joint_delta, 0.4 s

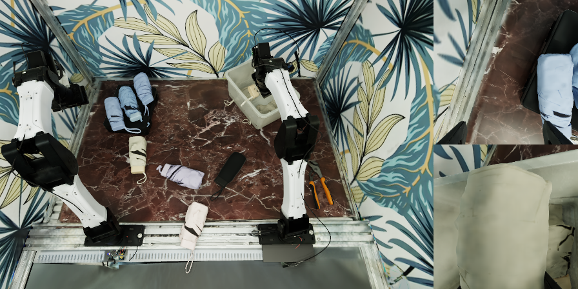R joints 10 132 131 -62 20 70, 555 -263 162, 48 -26 -84, -82 -47 -32, 55. L joints 20 111 110 -64 1 0, 439 462 201, 40 15 -91, 34 -94 0, 71. Camera -98 -43 881, 47 -2 -88, -1 -100 1

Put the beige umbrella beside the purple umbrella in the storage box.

R503603499567491490459 L500500500500500500501
